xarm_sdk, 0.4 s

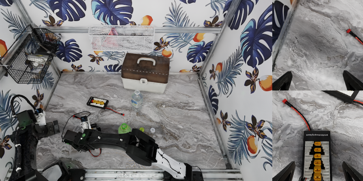R 217 199 57, 60 16 -79, 29 -96 3, 86. L 214 416 111, 46 17 -87, 34 -94 0, 92. Camera -122 -60 885, 62 0 -78, 0 -100 0
right.set_servo_cartesian([216.5, 198.8, 56.8, 177.9, -38.0, 18.1])
right.set_gripper_position(795)
left.set_servo_cartesian([214.2, 415.9, 110.8, -179.8, -29.1, 20.1])
left.set_gripper_position(850)

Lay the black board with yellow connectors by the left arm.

right.set_servo_cartesian([219.2, 199.9, 62.6, 178.7, -39.1, 17.4])
right.set_gripper_position(806)
left.set_servo_cartesian([214.0, 415.7, 110.5, -179.9, -29.1, 20.1])
